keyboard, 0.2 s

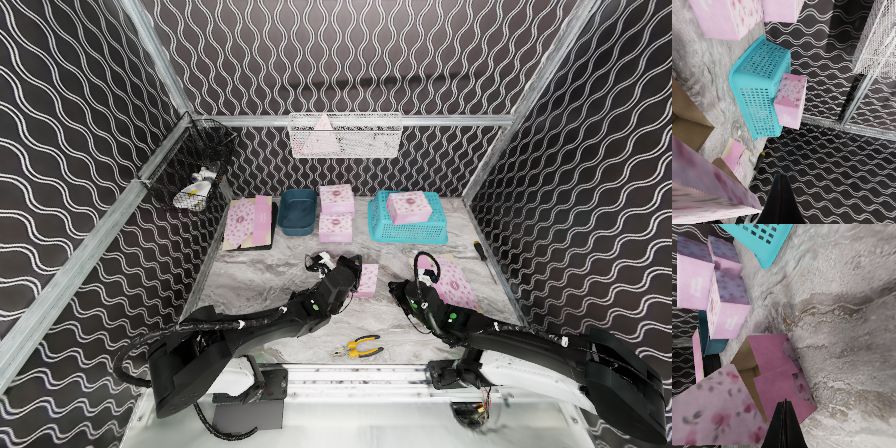R 185 710 316, -34 57 75, 51 78 -36, 0. L 67 604 355, 45 26 86, 5 -96 27, 0. Camera 799, 0 78 63, 100 0 0

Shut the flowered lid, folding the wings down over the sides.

R> a11 f23 s9 i3 e2 j1 L> a1 f1 w1
